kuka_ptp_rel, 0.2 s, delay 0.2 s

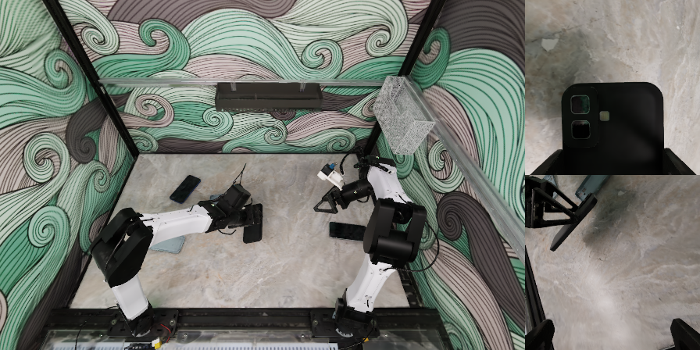R joints -13 108 88 -81 -47 -63, 335 -258 175, 6 74 -67, 73 -49 -47, 92. L joints -44 104 64 -13 0 -48, 329 -14 91, 44 -43 -79, -5 -89 46, 74. Camera -137 -51 883, 65 0 -76, 0 -100 0

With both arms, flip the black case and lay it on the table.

R: PTP_REL {A1 -1.22, A2 0.69, A3 2.17, A4 -0.21, A5 6.04, A6 -5.28}
R: GRIP(92.5)
L: PTP_REL {A1 -1.98, A2 4.52, A3 3.94, A4 -4.23, A5 -4.27, A6 -0.38}
L: GRIP(55.5)
